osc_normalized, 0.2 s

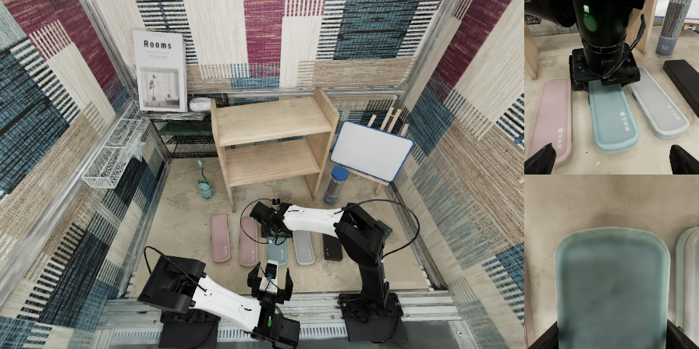R 273 -1 42, 33 -3 -94, -3 -100 2, 74. L 94 24 132, 92 -23 -31, -25 -97 0, 92. Camera -129 48 897, 64 0 -77, -2 -100 -2

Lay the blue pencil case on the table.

[-0.003, -0.003, -0.065, -0.007, 0.001, 0.015, 0.17, -0.001, -0.003, -0.001, -0.001, 0.001, 0.004, -0.99]
